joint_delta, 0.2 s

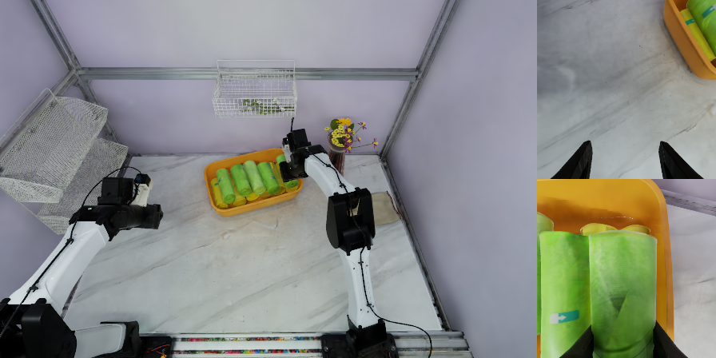R joints 15 133 119 -45 -3 0, 551 -142 99, 46 18 -87, 29 -96 -5, 41. L joints -1 74 58 -39 2 4, 338 293 167, 56 -5 -83, -9 -100 0, 58. Camera -114 -58 883, 63 -1 -77, -1 -100 0

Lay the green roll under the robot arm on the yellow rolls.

R502519514516485498474
